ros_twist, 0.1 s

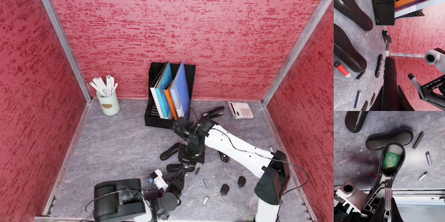R 220 -15 167, -12 14 -98, -22 -97 -11, 9. L 206 2 109, 88 -46 -13, 12 -5 99, 20. Camera -111 81 910, 65 -1 -76, -1 -100 1

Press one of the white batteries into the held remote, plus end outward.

right_twist: {linear: {x: 0.031, y: 0.013, z: -0.039}, angular: {x: -0.08, y: 0.03, z: -0.25}}
right_gripper: {position: 0.000}
left_twist: {linear: {x: 0.000, y: 0.000, z: 0.000}, angular: {x: 0.00, y: 0.00, z: 0.00}}
left_gripper: {position: 0.000}
